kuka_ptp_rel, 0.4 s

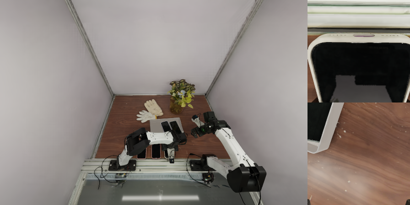R joints 1 60 52 -64 -7 -22, 214 -274 140, 29 14 -95, 43 -91 0, 94. L joints -73 117 83 -57 -1 107, 115 -52 26, 1 2 -100, 0 100 2, 76. Camera -132 59 893, 65 1 -76, 0 -100 -1

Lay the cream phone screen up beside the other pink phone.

L: PTP_REL {A1 -0.07, A2 0.19, A3 -0.42, A4 0.63, A5 0.00, A6 -0.07}
L: GRIP(56.1)
